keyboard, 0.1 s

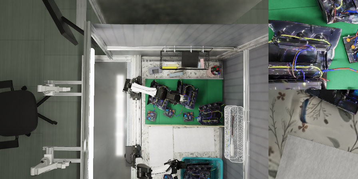R 275 1893 -610, 4 93 -36, -95 -8 -30, 56. L 328 1706 -24, 69 71 -13, -15 -3 -99, 24. Camera 1993, -2 100 3, 100 2 0

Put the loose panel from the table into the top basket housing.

R> a5 f2 s12 e2 L> a7 r1 w1 e1
